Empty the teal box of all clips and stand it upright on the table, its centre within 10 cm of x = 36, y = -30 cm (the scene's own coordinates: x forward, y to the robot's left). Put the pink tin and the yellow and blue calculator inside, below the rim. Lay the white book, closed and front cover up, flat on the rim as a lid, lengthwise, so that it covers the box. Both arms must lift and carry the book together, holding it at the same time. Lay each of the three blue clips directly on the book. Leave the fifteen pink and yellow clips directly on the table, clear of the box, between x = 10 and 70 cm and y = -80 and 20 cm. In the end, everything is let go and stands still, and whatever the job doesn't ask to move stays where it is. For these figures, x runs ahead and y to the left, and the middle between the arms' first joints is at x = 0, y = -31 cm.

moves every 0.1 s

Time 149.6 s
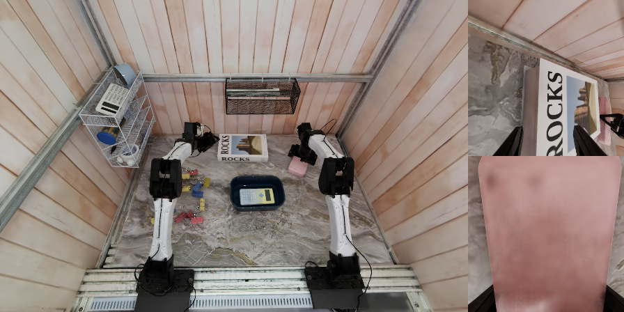C550 R591719421511597522589500454086 L479702440558555560568427501050

R501500498499499499460
R501500498499499499460
R501494499499500499460
R501489500
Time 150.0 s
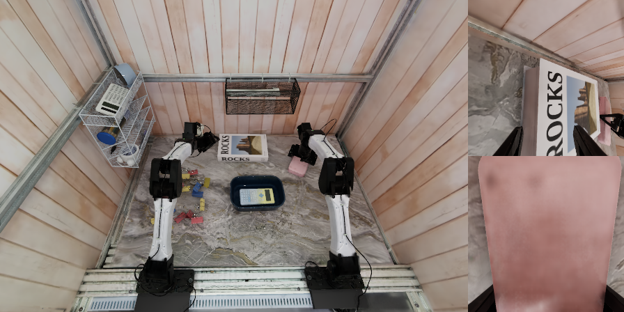C550 R591718421511597522589500454086 L479702440558555560568427501050

R501474503
R501461506
R495455499
R489455487
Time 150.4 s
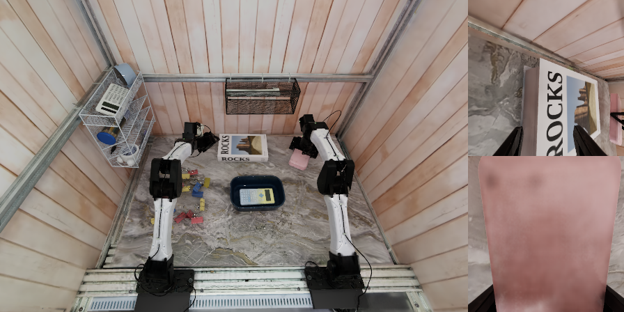C550 R591706424511596526589502454086 L479702440558555560568427501050

R483464476495500499490
R478466472496500500490
R478466479
R483462486
